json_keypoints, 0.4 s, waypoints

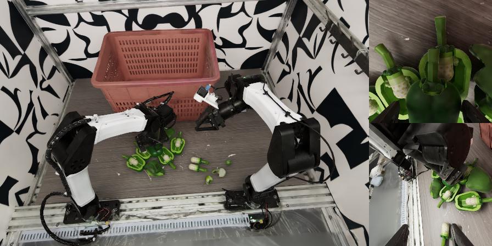R 222 -116 232, -15 85 -50, 84 -16 -52, 51. L 252 77 60, 17 13 -98, 41 -91 -5, 75. Camera -186 -45 841, 57 -3 -82, -7 -100 -2
{"right": {"points": [239.5, -218.9, 291.5, 191.8, -110.8, 250.1, 251.7, -122.1, 213.0]}, "left": {"points": [231.5, 61.6, 176.8, 271.8, 34.0, 57.3, 232.8, 120.8, 62.1]}}

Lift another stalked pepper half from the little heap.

{"right": {"points": [239.5, -219.0, 291.4, 191.5, -110.8, 250.3, 251.9, -122.1, 212.9]}, "left": {"points": [234.6, 60.3, 160.1, 272.8, 29.1, 40.9, 235.9, 116.8, 44.0]}}
